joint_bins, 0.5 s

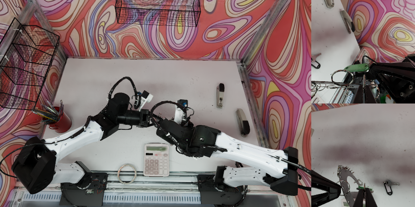R joints 70 69 63 -51 40 60, 201 -80 231, 74 15 -65, 3 -98 -19, 2. L joints -39 76 42 13 47 -53, 208 -26 219, 3 -97 -25, -33 -24 91, 2. Camera -123 -5 932, 50 0 -87, 1 -100 1

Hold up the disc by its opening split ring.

128 128 127 129 129 128 0 128 128 128 129 128 129 0
